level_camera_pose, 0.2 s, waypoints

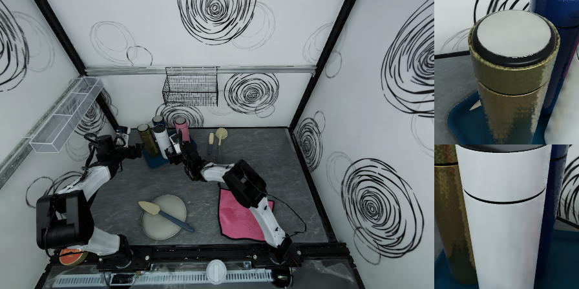R -218 715 586, -66 20 72, 73 -1 68, 83. L -396 673 575, 16 42 89, 98 0 -18, 83. Camera 881, 0 76 65, 100 0 0
R446679397434520572573499568083 L401668394516542589598500482083

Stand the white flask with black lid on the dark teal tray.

R446675396433518573574499568084 L401668394516542589598500482084
